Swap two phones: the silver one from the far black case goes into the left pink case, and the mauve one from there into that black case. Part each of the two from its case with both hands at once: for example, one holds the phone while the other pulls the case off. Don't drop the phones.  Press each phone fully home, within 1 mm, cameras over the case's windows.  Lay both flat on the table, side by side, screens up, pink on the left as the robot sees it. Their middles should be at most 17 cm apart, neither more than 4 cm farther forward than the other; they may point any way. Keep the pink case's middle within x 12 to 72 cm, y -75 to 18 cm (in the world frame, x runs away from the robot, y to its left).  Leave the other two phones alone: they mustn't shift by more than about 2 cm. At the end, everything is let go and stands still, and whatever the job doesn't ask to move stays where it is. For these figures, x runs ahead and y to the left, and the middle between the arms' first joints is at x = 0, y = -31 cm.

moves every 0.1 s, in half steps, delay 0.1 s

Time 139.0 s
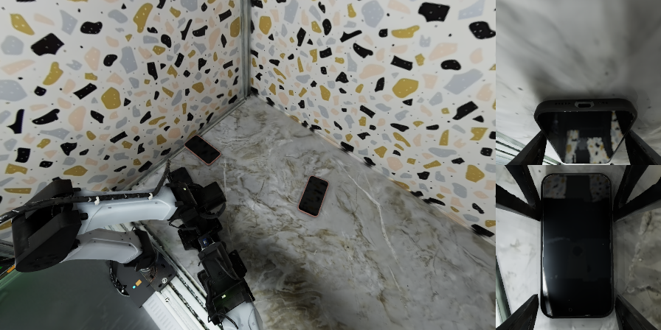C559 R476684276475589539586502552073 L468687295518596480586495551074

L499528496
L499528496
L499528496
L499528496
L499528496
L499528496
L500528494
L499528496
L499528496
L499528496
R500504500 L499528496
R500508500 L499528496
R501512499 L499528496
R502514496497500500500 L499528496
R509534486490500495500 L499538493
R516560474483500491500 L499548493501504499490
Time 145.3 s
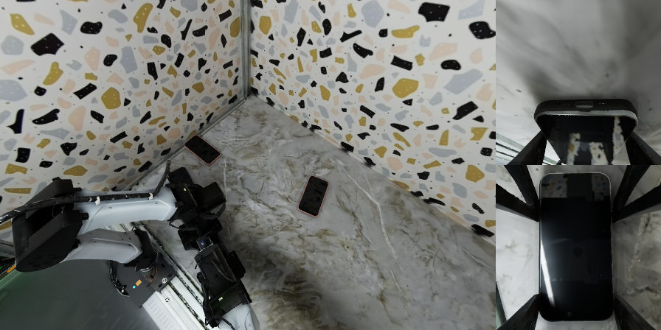C559 R476684276478588541586497551071 L468688295518596480586494551074

R515498502506500483490 L502550493
R513496502505500487490 L503542494
R513496502503500489490 L503542494
R508494500500500494490 L503536494500504497490
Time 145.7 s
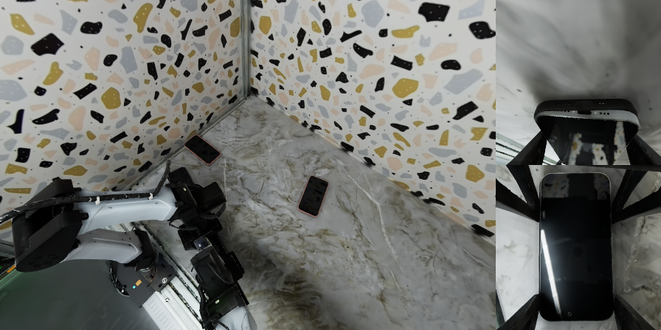C559 R476684276481588544585493551071 L468688295518596480586494551074

R503492497497500500490 L500534494
R501492499 L500532494
R502490496496500504490 L500526494
R500490497493500507490 L499522496500502500490
R500492497493500510490 L499520496
R499494496490500512490 L499520496
R499496496490498512490 L499522496
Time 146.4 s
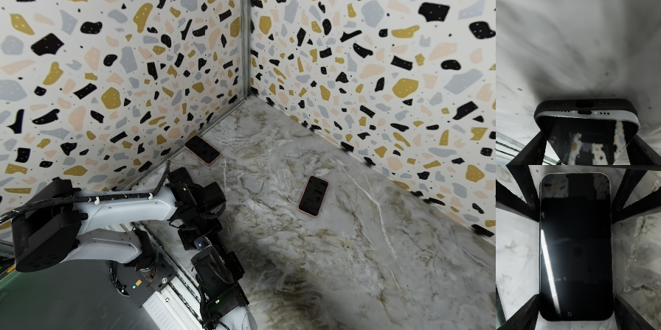C559 R476684276480588543586494551071 L468687295518596480586495551074

R499498496490498512490 L499522496
R499496496493498510490 L499522496
R499496496493498507490 L499522496
R499496496494498505490 L499522496
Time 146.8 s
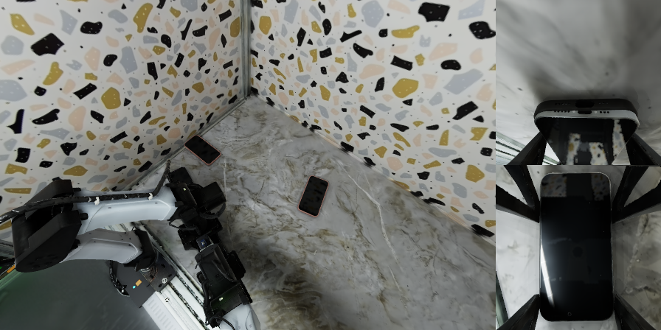C559 R476684276477588541586498551071 L468687295518596480586495551074

R499496496494498505490 L499522496
R499496496496498504490 L499522496
R499496496 L499522496
R499496496 L499522496
